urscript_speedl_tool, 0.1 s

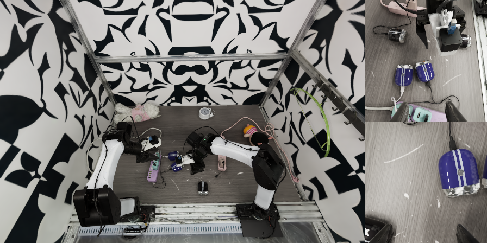R 42 820 331, -35 92 -15, -25 6 97, 69. L -132 691 347, 75 65 10, 14 -1 -99, 39. Camera 901, 0 78 62, 100 0 0

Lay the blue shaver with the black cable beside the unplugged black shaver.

speedl(in_tool([0.013, 0.105, 0.077, 0.09, 0.32, -0.22]), a=5) # right
rq_move(74) # right
speedl(in_tool([0.000, 0.000, 0.000, 0.00, 0.00, 0.00]), a=5) # left
rq_move(156) # left
